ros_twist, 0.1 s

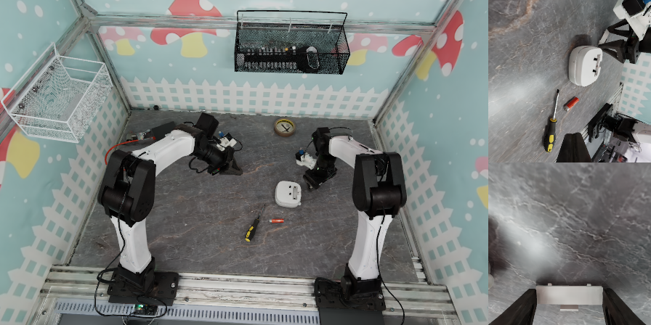R 378 -248 20, -3 -2 -100, 65 -76 -1, 56. L 343 44 135, -7 -75 -66, -3 -66 75, 2. Camera -130 19 875, 57 1 -82, 5 -100 2

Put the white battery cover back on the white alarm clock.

right_twist: {linear: {x: -0.050, y: 0.070, z: 0.087}, angular: {x: 0.24, y: -0.07, z: 0.56}}
right_gripper: {position: 0.050}
left_twist: {linear: {x: 0.000, y: 0.000, z: 0.000}, angular: {x: 0.00, y: 0.00, z: 0.00}}
left_gripper: {position: 0.004}
